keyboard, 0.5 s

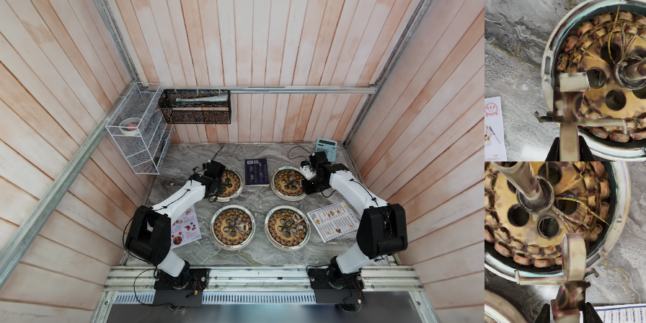R 292 792 482, -7 96 28, 96 -1 27, 24. L -158 797 487, -13 88 46, 97 1 25, 10. Camera 907, -1 77 64, 100 2 0

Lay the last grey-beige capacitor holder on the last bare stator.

R> a11 f25 w14 x24 L> d9 f26 w10 e2 x10
